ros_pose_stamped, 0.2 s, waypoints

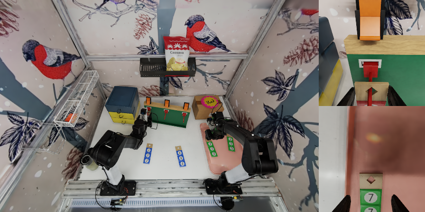R 296 -298 55, 17 1 -99, 11 -99 1, 58. L 433 145 158, 97 -21 -13, -22 -98 0, 42. Camera -116 61 899, 64 0 -77, -1 -100 -1
right_pose: {position: {x: 0.2958, y: -0.2983, z: 0.0551}, orientation: {x: -0.995, y: -0.054, z: -0.085, w: 0.001}}
right_gripper: {position: 0.0575}
left_pose: {position: {x: 0.4331, y: 0.1451, z: 0.1578}, orientation: {x: 0.747, y: -0.080, z: 0.656, w: 0.073}}
left_gripper: {position: 0.0416}

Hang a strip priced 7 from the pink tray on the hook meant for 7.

right_pose: {position: {x: 0.2958, y: -0.2983, z: 0.0551}, orientation: {x: -0.995, y: -0.054, z: -0.086, w: 0.001}}
right_gripper: {position: 0.0579}
left_pose: {position: {x: 0.4400, y: 0.1461, z: 0.1552}, orientation: {x: 0.748, y: -0.077, z: 0.655, w: 0.071}}
left_gripper: {position: 0.0356}
